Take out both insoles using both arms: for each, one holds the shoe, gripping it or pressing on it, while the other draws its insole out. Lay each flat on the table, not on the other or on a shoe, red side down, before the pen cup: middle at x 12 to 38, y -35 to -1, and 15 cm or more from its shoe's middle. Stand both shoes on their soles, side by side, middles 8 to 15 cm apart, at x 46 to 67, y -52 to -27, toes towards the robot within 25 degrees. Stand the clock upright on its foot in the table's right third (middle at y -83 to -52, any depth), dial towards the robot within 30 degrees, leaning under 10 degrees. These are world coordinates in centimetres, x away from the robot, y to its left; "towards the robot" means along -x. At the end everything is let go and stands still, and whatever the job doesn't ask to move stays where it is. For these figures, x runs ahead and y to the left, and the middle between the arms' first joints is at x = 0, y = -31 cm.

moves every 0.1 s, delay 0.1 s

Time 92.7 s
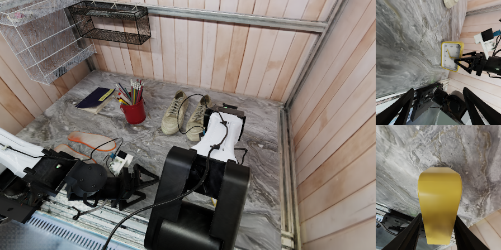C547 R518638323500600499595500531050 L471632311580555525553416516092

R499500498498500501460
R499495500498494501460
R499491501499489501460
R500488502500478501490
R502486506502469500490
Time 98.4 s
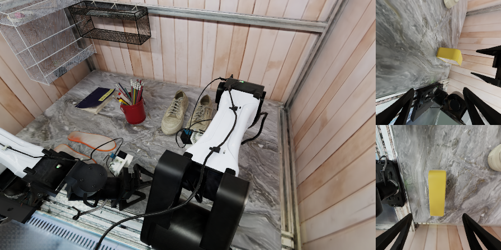C547 R519620323490599502529501596093 L470633311580555525553417516092

hold
hold
hold
hold
hold
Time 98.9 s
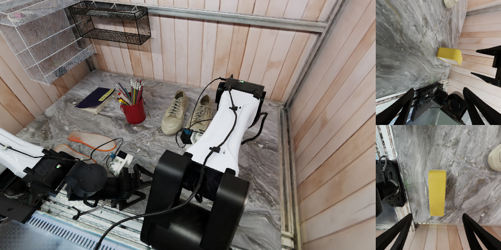C547 R519620323490599502529501596093 L470633311580555525553417516092

hold
hold
hold
hold
hold
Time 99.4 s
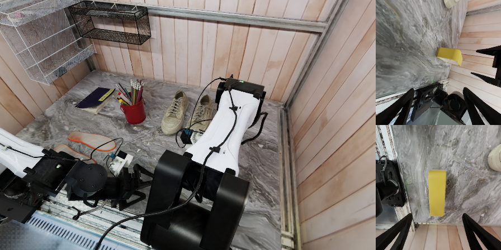C547 R519620323490599502529501596093 L470633311580555525553417516092

done
